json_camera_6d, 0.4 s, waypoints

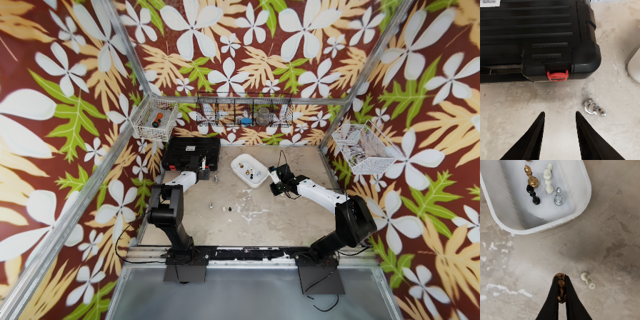R 196 160 911, -20 24 95, 90 -33 28, 11. L -224 84 981, 2 6 100, 100 6 -2, 46. Camera 895, 1 -63 -78
{"right": {"position": [0.196, 0.160, 0.911], "rotation": [-0.382, -0.912, 0.151, 0.901, -0.332, 0.279], "gripper": 0.011}, "left": {"position": [-0.224, 0.084, 0.981], "rotation": [0.058, -0.997, 0.056, 0.998, 0.057, -0.021], "gripper": 0.046}}

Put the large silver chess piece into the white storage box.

{"right": {"position": [0.196, 0.160, 0.911], "rotation": [-0.383, -0.911, 0.152, 0.901, -0.332, 0.280], "gripper": 0.000}, "left": {"position": [-0.185, 0.216, 0.862], "rotation": [0.241, -0.956, 0.169, 0.964, 0.216, -0.154], "gripper": 0.046}}
